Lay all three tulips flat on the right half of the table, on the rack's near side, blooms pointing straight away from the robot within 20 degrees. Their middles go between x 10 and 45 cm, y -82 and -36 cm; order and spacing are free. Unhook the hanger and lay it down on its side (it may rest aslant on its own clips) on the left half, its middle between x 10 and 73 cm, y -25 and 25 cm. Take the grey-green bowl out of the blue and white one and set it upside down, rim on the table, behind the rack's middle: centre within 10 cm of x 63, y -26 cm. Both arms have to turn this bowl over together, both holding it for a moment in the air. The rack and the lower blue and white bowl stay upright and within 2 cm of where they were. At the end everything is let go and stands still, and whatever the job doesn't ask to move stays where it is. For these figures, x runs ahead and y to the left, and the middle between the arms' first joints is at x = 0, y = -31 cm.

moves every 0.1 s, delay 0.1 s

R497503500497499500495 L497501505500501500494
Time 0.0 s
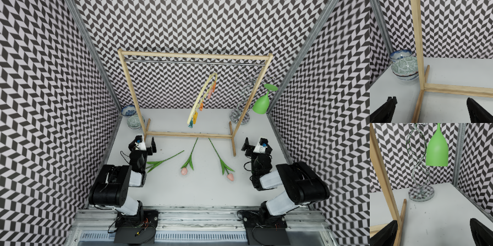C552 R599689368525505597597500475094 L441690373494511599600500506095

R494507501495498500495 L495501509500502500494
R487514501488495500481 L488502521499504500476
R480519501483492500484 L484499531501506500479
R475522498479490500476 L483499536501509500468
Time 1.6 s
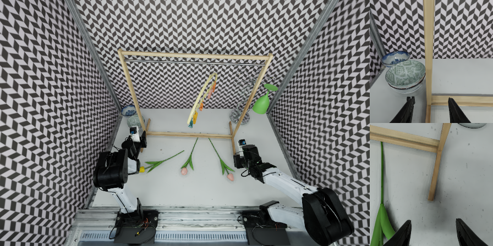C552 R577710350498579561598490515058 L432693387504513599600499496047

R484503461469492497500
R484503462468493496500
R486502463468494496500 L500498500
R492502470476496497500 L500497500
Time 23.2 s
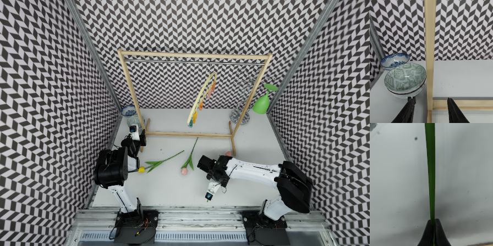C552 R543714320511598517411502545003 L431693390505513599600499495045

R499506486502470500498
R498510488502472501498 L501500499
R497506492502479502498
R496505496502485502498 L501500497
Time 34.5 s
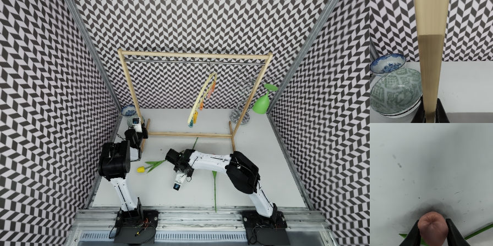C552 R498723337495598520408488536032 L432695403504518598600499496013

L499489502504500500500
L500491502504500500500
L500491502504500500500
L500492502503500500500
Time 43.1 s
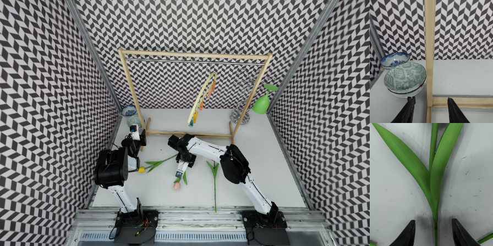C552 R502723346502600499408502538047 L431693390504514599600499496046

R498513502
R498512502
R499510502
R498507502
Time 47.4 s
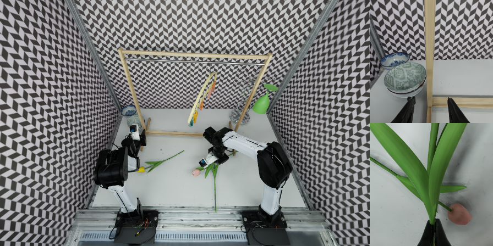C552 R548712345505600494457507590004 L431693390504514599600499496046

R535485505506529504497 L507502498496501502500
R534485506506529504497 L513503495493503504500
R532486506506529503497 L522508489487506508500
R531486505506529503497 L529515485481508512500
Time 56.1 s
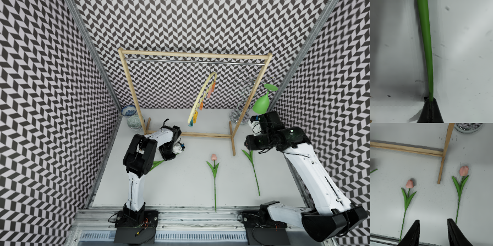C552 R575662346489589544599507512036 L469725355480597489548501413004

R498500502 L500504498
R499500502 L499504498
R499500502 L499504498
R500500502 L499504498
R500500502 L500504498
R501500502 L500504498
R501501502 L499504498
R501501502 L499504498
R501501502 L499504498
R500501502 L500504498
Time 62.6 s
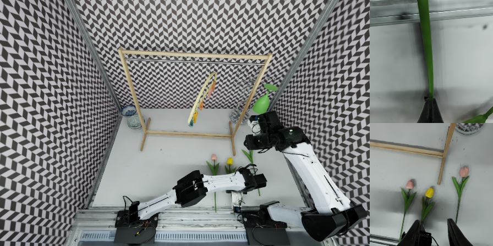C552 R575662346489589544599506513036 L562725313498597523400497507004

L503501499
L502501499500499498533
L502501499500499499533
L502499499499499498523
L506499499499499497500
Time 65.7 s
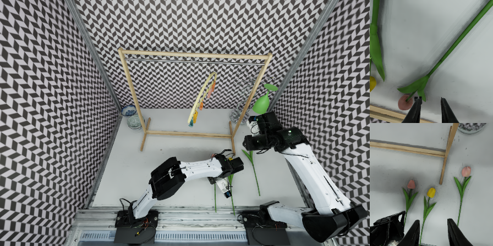C552 R572663345486588545599509513036 L536713328501596527414515451028

R467483495519504518500 L475473526505468480500
R465479502521505521500 L474474525505468480500
R464478508520506523500 L475475526505468480500
R463476510519505525500 L474475525505468481500
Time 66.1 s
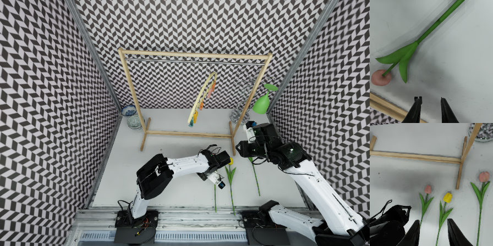C552 R560661341472576559596523516036 L524712334502596529432523430028

R462472513519505526500 L474476526505468481500
R462468514519504528500 L473476525505468481500
R461463514519502529500 L472477524505468482500
R462460514519502529500 L473477523505468482500
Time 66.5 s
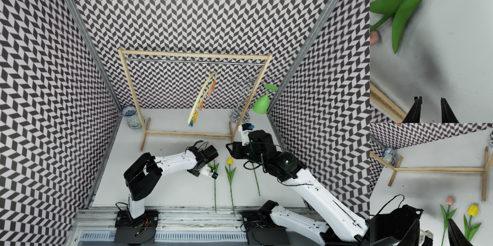C552 R548657342457559568589542520036 L512711340502595532457529414028

R462456514519501530500 L474478522505468482500
R462454513518500530500 L473478522505468482500
R464451513518499531500 L473478522505468482500
R464449512518498530500 L473478522506469483500
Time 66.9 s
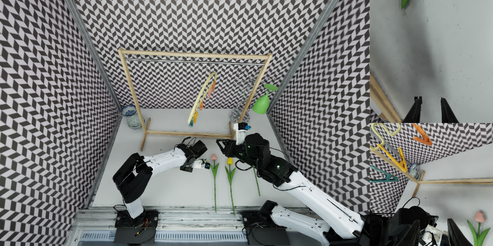C552 R536649344443537573575560529036 L500710345500594534486533407028

R464450511518497530500 L473478521506469483500
R465449510519496530500 L473478521505469483500
R468448508520496530500 L473477521505469483500
R471447507520496530500 L474477521506469483500
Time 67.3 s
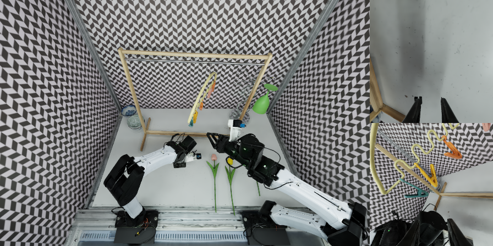C552 R524641348434512574558571540036 L489708350497594535516535408028

R474446504521495530500 L473477519506469484500
R478447503522495530500 L473477518506469484500
R484452501522496527500 L472476518506469484500
R488457498521496525500 L471476517505469485500
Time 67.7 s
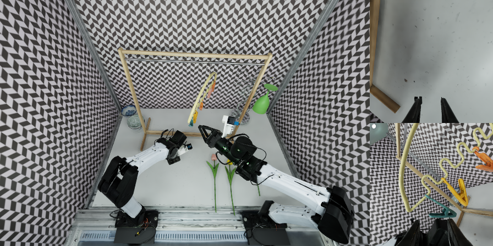C552 R514632352432485571539575553036 L478706355495593536545534417028

R495464494517497519500 L470476516505469485500
R500470492513497514500 L469475515505469486500
R503477491509498509500 L469472516506469486500
R503484492506498506500 L469469517507469486500
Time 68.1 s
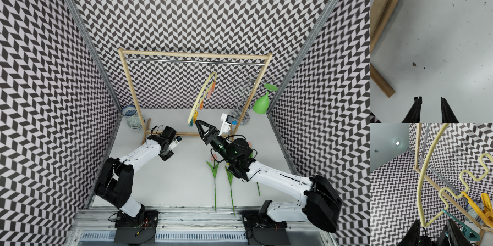C552 R513625352434467568528573562036 L466705358492594533569530434028

R501491494504498503500 L469466518508469486500
R500495495503498502500 L468464518508469487500
R500497496 L467463516508469487500
R500499498 L466463515508469488500
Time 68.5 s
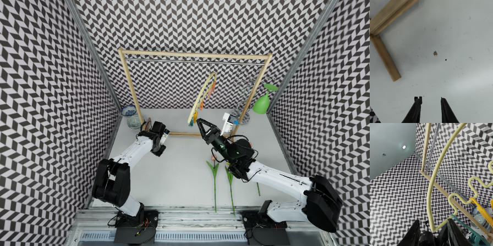C552 R513623351434463566525572565036 L454701362489594532587525457028

R499501499 L466465513508470488500
L468467511507472489500
L476470509507478491500
L481473507506481492500
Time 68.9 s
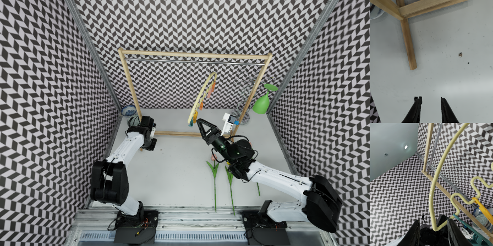C552 R513623351434463565524572566036 L443696364487594531597519482028

L485476506506484493500
L485477506506485493500
L486478507506486494500
L489479507506488495500
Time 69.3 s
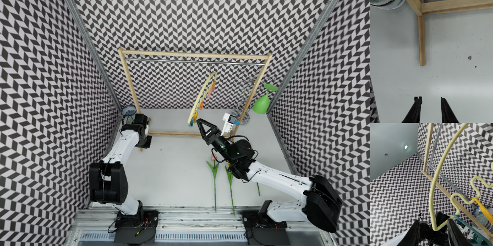C552 R513623350434463565524572566036 L438694364487595530599516494028

L492480508506490496500
L493481507506490496500
L492481507506490496500
L490481507506490496500
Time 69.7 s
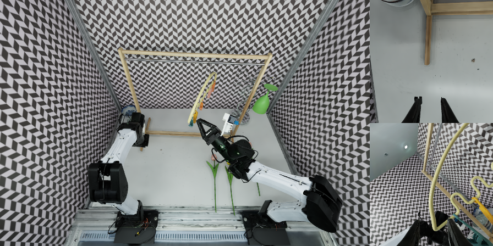C552 R513623350434463565524572566036 L436693365486595529599514501028

L491481508506491496500
L494482507506493497500
L497483507506494497500
L499484507506495497500
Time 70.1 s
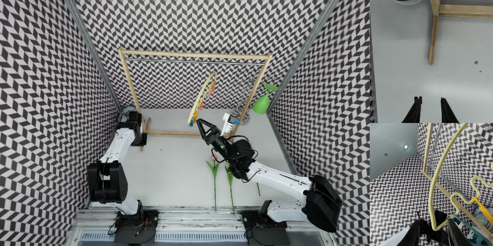C552 R513623351434463565524572566036 L434692365486595528599513505028

L499484507506495497500
L499484507506496498500
L498483507506496498500
L498485506505496498500
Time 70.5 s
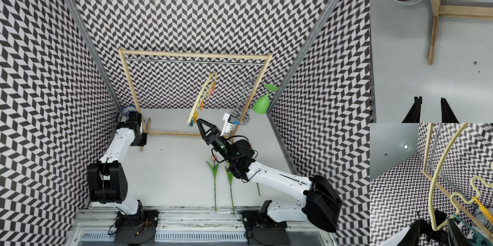C552 R513623351434463565524572566036 L434691365487595530599512507028

L499489504504497499500
L500493501
L501496500
L500496499
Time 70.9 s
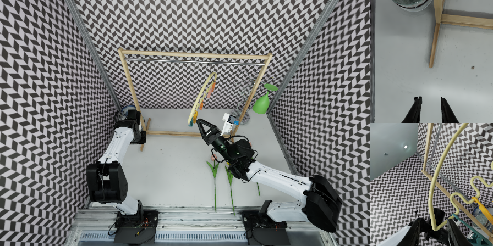C552 R513623351434463565524572565036 L433689367487594531599511510028

L501496500
L501498500
L501499500
hold
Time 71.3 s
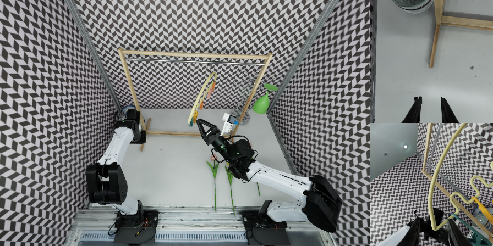C552 R513623351434463565524572565036 L433688366487594533599511510028

hold
R497497503
R494494506
R487487512499498500500
R483476517
R484471516501497502500
R488477513501497502500
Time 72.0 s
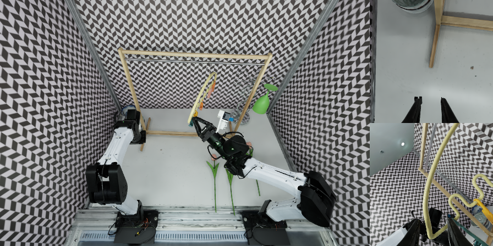C552 R507621355432465565525572565036 L433688366487594532599511510028

R491484510
R495487509
R497486508
R498485507501500503500
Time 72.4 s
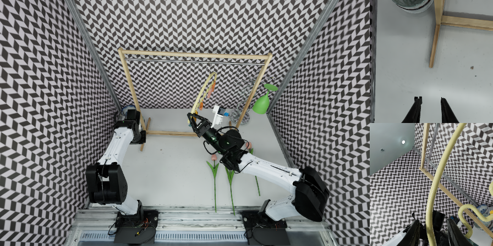C552 R504621357431467564525572565036 L433688366487594532599511510028

R499484506501500503500
R500485505501500503500
R502486504501500503500
R503486503501500503500
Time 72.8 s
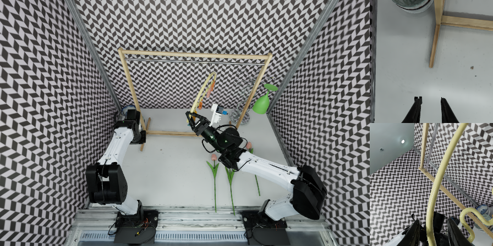C552 R502620358431467564525572564036 L433688366487594532599511510028

R503487503501500503500
R503486503501500503500
R503486503501500504500
R503488502501500503464
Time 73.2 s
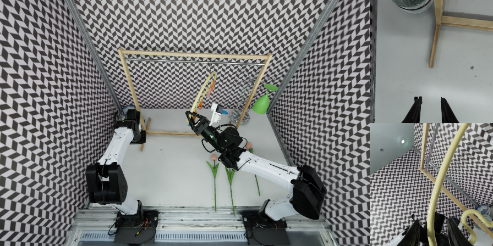C552 R502618359431466564524572565036 L433688366487594533599511510028

R503493502501500502464
R502497501500500501486
R501500501500500501493
R501501502500500501493
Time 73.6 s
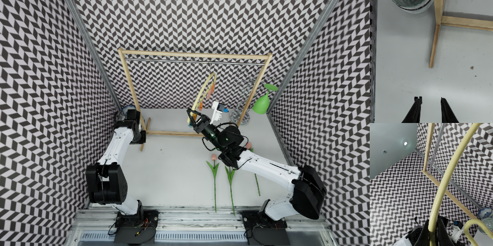C552 R503616359431464563523572566008 L433688366487594533599511510028

R501501501500500500493
hold
hold
hold
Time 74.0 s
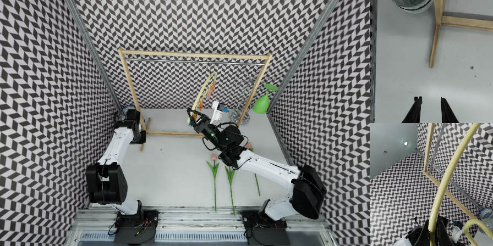C552 R503616359431464563522572566008 L433688366487594533599511510028

hold
R500500500
R500498500
R500497500
R500495500
R501495500
R500495500
R500496500
R501496500
R501496500
R501496500
R501496499
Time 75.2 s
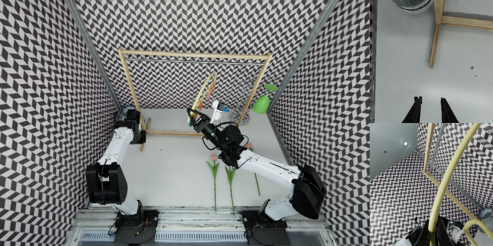C552 R503616359431465563523572565008 L433688366487594533599511510028

R501497499
R501497499
R501498499
R501498499
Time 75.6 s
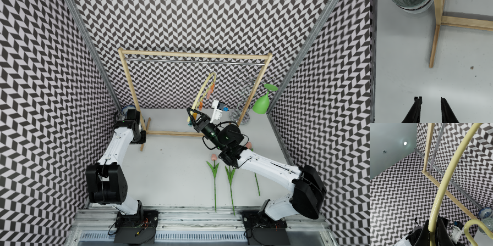C552 R503616359431465563523572565008 L433688366487594533599511510028

R501498499
R501498499
R501498499
R501498499
R501498499
R501498499
R501498499
R500498499
R500498499
R500498499
R500498499
R500498499
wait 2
R500496497500500502493
R500495496499500502493
R499490492497499504493
R500485489495499505493
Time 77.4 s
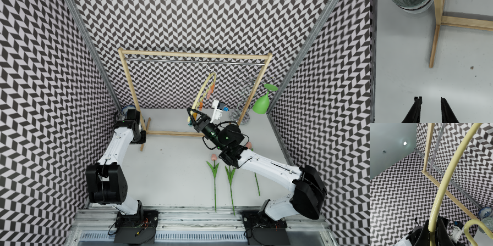C552 R503615359431465563523573565008 L433688366487594533599511510028

R499476486492498508493 L499501500
R498470485490497510493 L498501501501499499500
R499463485487496513493 L492504506502494497500
R501461485486496514493 L486507510504489494500
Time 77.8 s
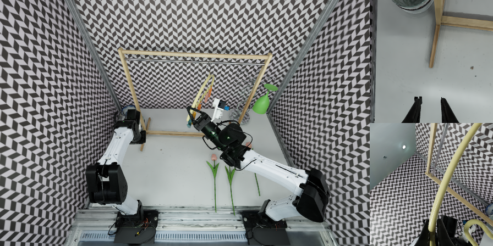C552 R502608355432466565514580558008 L433688367487594533599510510028

R503462487484496515493 L477510517507483491500
R503464488483495515493 L472514522508478489500
R504466491482495515493 L470517526508476488500
R505468493481494515493 L470518529509476488500
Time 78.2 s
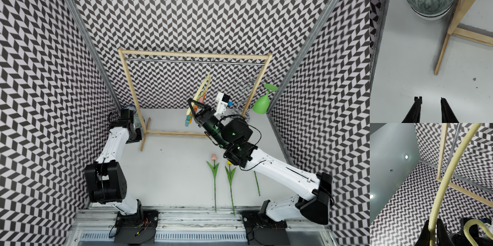C552 R503594352435465568498589545008 L425690371488592536596501529028

R506468495481494515493 L470514533509476488500
R507468497481494515493 L469509537510476489500
R508469500481494515493 L470506541510478490500
R508470503482494514493 L471506542509479491500
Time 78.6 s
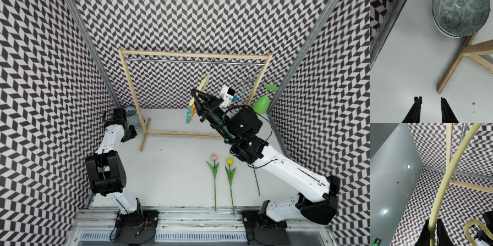C552 R507582351437467571481594527008 L415694380488591539586489550028

R507474507483494513493 L475508544507482492500
R505478509485495512493 L478509545505484494500
R504483511487495510493 L481511543504485495500
R500491511491496507493 L486513541502487496500
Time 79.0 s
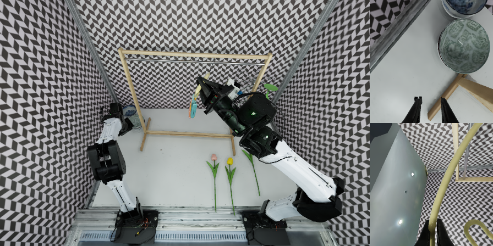C552 R511572352439469573466593511008 L409695394487589543576481562028

R496499509494497503493 L490514536500489497500
R492504507497497501493 L494514524498492498500
R490505509498497499493 L498515514496494500500
R490505513 L500515509495496500500
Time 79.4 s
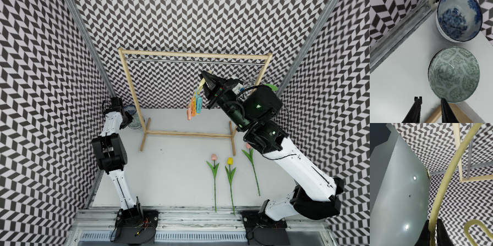C552 R512570353440471574463593506008 L406696405486588544571478567028

R491504517 L500513506496497501500
R491505518 L499514502496497500500
R491505515 L497514497496497500500
R491506513501497500493 L497513497497497500500
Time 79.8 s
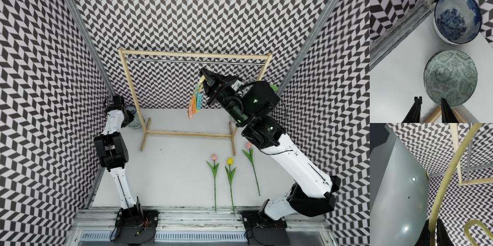C552 R513570358440472575464593506008 L407697407486589543570478568028

R491505511501497500493 L497512498497498501500
R492504511502497500493 L497512499497498501500
R491504512502497501493 L498512499497498501500
R491503509502498501493 L498509499
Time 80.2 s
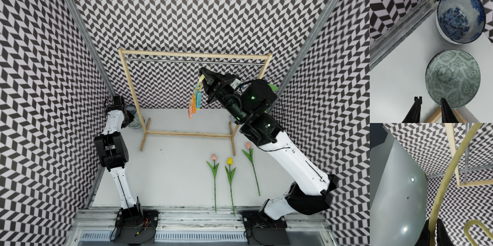C552 R513572361439473575465593505008 L406699406485590541569480569028

R492502508502498501493 L499503499
R492501508502498502493
R493500507503498502493
R493499506503498502493
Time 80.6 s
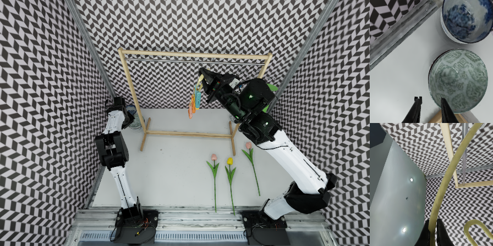C552 R512573363439474575465593504008 L406700406484590540569481570028

R493499504503498502493
R493499504503498502493
R493500504502498501493
R493500504502498501493
